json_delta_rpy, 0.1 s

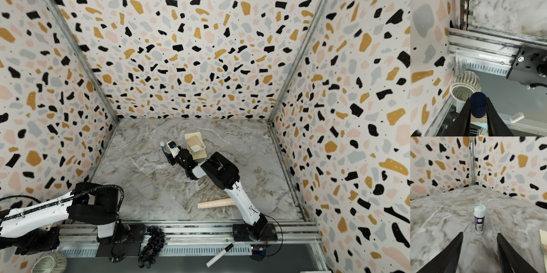R 427 140 71, 69 71 -17, 72 -70 0, 56. L -52 496 150, -4 10 -99, 20 -97 -11, 24. Camera -132 -58 884, 63 -2 -77, -1 -100 2

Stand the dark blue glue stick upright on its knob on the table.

{"right": {"position": {"x": 0.3, "y": -0.2, "z": 0.0}, "grip": 0.60}, "left": {"position": {"x": -5.6, "y": 1.7, "z": -0.5}, "rotation": {"roll": 0.2, "pitch": 0.1, "yaw": 0.4}, "grip": 0.10}}
